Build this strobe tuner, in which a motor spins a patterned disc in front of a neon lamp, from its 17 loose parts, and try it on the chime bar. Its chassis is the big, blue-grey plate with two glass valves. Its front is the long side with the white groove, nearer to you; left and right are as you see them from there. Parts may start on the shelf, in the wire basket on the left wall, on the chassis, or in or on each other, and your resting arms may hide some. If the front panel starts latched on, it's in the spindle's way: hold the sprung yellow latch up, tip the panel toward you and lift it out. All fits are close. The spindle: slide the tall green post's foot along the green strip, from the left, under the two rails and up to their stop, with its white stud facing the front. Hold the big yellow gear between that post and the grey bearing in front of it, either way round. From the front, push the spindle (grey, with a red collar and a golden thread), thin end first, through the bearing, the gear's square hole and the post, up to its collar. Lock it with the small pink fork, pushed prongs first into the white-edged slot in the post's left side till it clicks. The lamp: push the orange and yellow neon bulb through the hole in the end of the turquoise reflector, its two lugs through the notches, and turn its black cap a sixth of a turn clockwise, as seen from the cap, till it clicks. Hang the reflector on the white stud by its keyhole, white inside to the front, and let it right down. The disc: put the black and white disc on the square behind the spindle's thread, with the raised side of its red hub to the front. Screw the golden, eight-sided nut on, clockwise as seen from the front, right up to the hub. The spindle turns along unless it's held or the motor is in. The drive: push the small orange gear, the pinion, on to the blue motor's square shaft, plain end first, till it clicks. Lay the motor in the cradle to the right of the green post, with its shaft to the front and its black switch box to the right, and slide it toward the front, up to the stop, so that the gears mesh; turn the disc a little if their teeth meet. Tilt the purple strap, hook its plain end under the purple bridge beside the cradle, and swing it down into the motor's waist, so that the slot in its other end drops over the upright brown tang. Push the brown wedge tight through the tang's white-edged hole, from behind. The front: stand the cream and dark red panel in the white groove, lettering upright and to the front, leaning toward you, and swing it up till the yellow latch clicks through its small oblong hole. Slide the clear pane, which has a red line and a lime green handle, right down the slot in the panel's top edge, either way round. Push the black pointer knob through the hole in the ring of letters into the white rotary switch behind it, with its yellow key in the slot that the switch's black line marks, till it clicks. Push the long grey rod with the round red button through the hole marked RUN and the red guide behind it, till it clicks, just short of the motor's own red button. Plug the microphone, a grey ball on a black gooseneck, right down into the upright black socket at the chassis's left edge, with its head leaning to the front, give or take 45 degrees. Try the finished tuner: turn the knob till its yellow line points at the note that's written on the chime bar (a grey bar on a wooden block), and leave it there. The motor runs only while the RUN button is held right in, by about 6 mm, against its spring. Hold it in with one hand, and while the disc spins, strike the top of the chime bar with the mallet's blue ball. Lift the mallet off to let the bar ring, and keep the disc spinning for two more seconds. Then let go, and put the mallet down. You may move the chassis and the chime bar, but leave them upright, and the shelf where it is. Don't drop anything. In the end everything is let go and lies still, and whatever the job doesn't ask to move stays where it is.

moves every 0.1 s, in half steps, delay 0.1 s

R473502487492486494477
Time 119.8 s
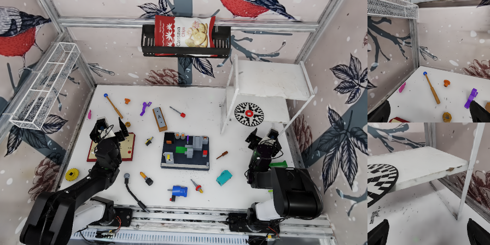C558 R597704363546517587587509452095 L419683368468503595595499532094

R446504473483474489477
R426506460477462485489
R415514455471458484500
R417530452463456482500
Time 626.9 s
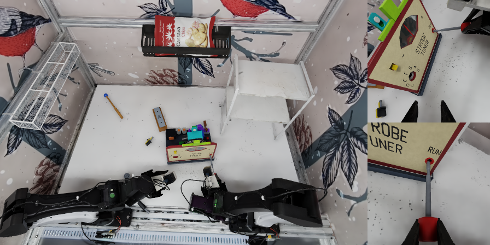C558 R535723320511552585594466509022 L485702315563553557539542418026

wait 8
R504500500
R504498500
R502498500
hold
hold
hold
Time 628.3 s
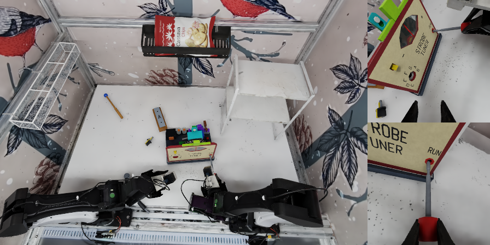C558 R535723320511552585594467509022 L485702315563553557539542418026

hold
R500500504
R498498508502500498490
R497498512
R493498516502498496490
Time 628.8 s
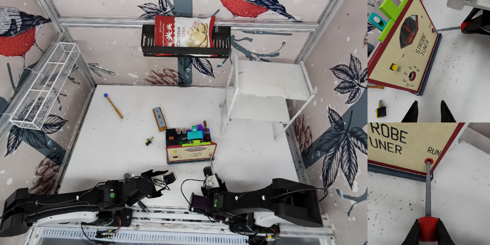C558 R536723320511552585594466508022 L485702315563553557539542418026

R489498525
R488500529502494498490
R488500533
R486500535
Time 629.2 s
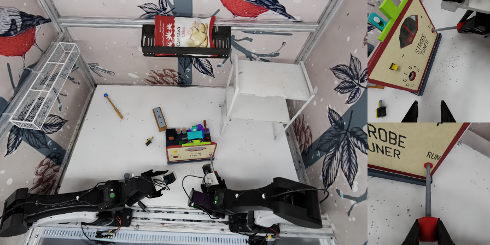C558 R536722323513551585593463508022 L485702315563553557539542418026

R484500529502496506490
R481500527502496508490
R481498525503496510490
R479498527501498510490
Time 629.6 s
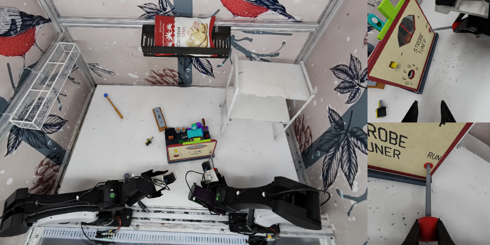C558 R536723327514551585591461509022 L485702315563553557539542418026

R479498525501498512490
R483500523501500512490
R487502523501502512490
R487502519501502514490
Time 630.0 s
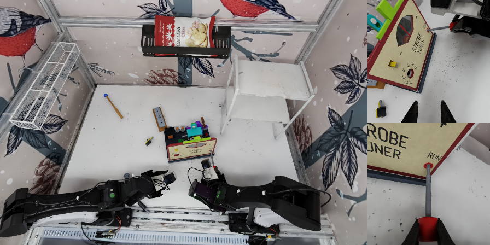C558 R537722329514551585591459509022 L485702315563553557539542418026

R487502515503502514490
R487502513503502514490
R487502513503502514490
R487502513503502514490
R487502513503502514490
R487502513503502514490
R487502513503502514490
R487502513503502514490
R487502513503502514490
R487502513503502514490
R487502513503502514490
R487502513503502514490
R492502506501502510490
R500504500500502506490
R502502494500502504490
R503502488500500502490
R503502484500496504490
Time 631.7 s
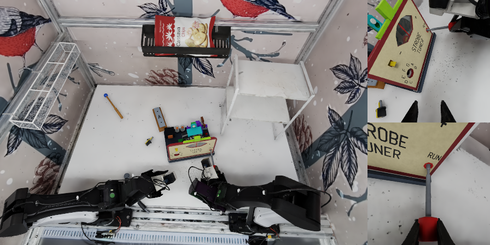C558 R537722329515551585591459509022 L485702315563553557539542418026

R503500480500492508490
R507502478501490510490
R509502477501490512490
R511504481501492510490
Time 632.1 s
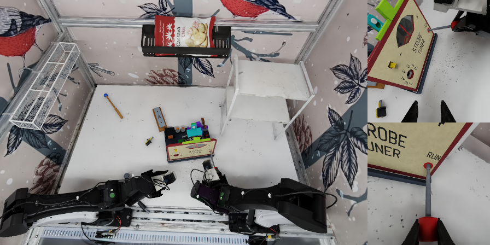C558 R537722326509552585592464513022 L485702315563553557539542418026

R513504485500494504490
R515504487502494502490
R513506489
R514506491
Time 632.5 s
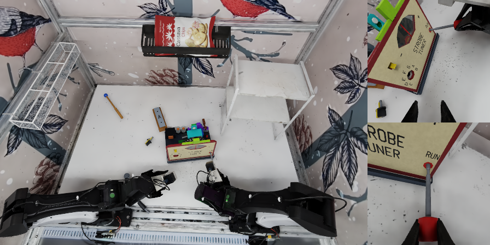C558 R537722325504553585594469515022 L485702315563553557539542418026

R512506495504498494490
R512506495502498494490
R512506495502498494490
R512506495502498494490
R512506495502498494490
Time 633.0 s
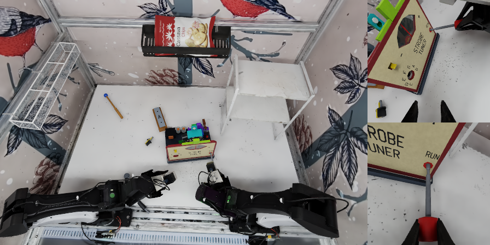C558 R537722325503552585594469515022 L485702315563553557539542418026

R512504495502498492490
R512504495502498492490
R512504495502498492490
R512504495502498492490
R512504495502500492490
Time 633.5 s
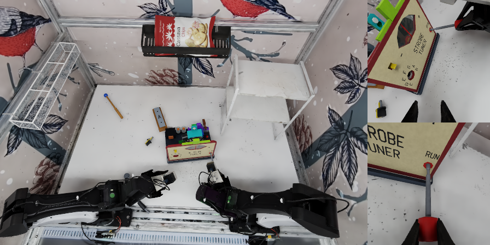C558 R537722325503552585594469516022 L485702315563553557539542418026

R512504495502500492490
R512504495502500492490
R512504497502500492490
R510504497502500492490
R506504494502502492490
R503504488502506492490
R501502490502506492490
R497500488500508494490
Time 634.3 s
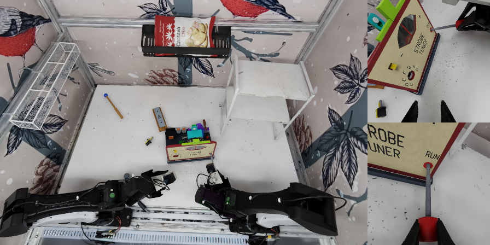C558 R537722324504551586594468514022 L485702315563553557539542418026

R495500488498510494490
R495500490498510494490
R500500492498506496490
R502502494
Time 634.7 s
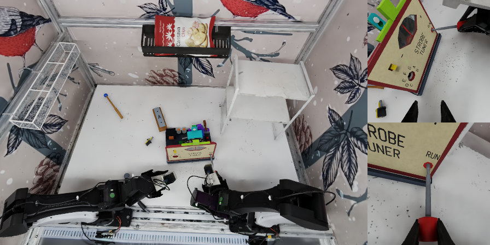C558 R536722323509551586594466510022 L485702315563553557539542418026

R504502496
R504502498
R504502498
R504502498
R504502498
R504502498
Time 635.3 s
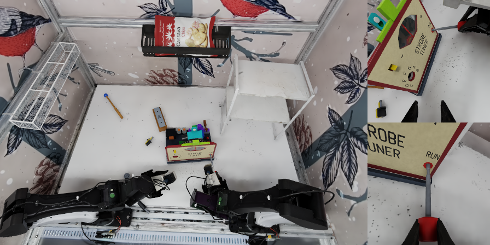C558 R536722322509551585594466510021 L485702315563553557539542418026

R504502498
R504502498
R504502498
R504502498
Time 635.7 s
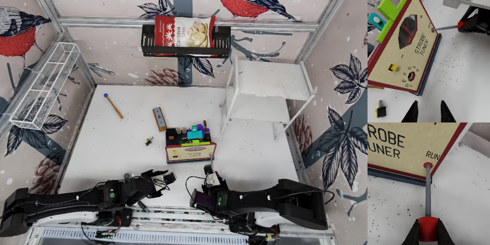C558 R536722322509551585594467510021 L485702315563553557539542418026

R504502498
R502504494498504496490
R499504488498506496490
R499506484498508498490
